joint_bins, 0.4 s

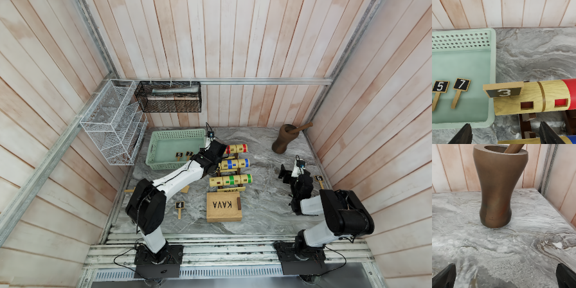R joints -3 89 13 64 7 0, 366 -346 109, 96 -18 -23, -18 -98 1, 93. L joints -39 100 77 -21 -33 -25, 421 81 192, 81 4 -59, 2 -100 -4, 62. Camera -118 62 904, 63 -1 -77, -2 -100 0

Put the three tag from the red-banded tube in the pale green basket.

128 128 128 128 128 128 255 134 139 128 141 133 133 169
